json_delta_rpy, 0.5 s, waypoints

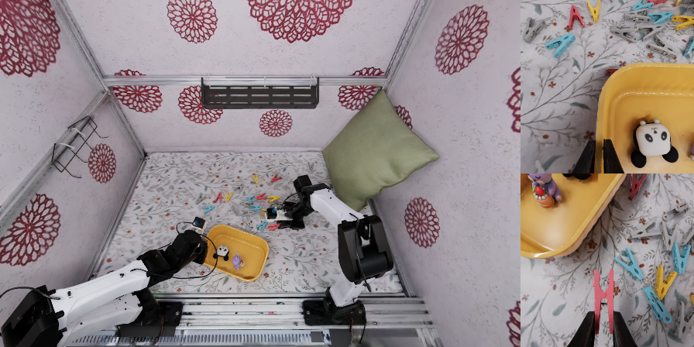R 282 -140 88, -3 54 -84, 98 17 8, 15. L 220 152 70, 65 -23 -72, -34 -94 0, 7. Camera -127 -61 883, 64 0 -77, -1 -100 0

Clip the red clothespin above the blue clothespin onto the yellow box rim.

{"right": {"position": {"x": -27.3, "y": 8.7, "z": 32.7}, "rotation": {"roll": -20.4, "pitch": -11.3, "yaw": 14.9}, "grip": 0.12}, "left": {"position": {"x": 0.1, "y": 0.0, "z": 0.2}, "rotation": {"roll": 0.0, "pitch": -0.1, "yaw": 0.0}, "grip": 0.02}}
